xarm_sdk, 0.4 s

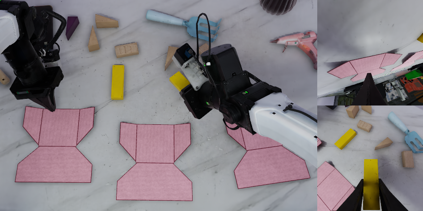R 357 -90 74, 46 38 -80, 63 -77 -1, 29. L 328 230 48, -39 -24 -89, -1 -96 26, 0. Camera -3 -1 850, 38 -2 -92, -1 -100 2
right.set_servo_cartesian([356.9, -90.0, 74.3, -179.6, -36.8, 39.1])
right.set_gripper_position(264)
left.set_servo_cartesian([328.0, 230.5, 47.8, 163.5, 22.0, -6.8])
left.set_gripper_position(0)

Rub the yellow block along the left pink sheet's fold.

right.set_servo_cartesian([332.1, -26.2, 77.4, -179.8, -35.6, 48.3])
right.set_gripper_position(0)
left.set_servo_cartesian([328.0, 230.5, 47.8, 163.6, 22.1, -6.9])
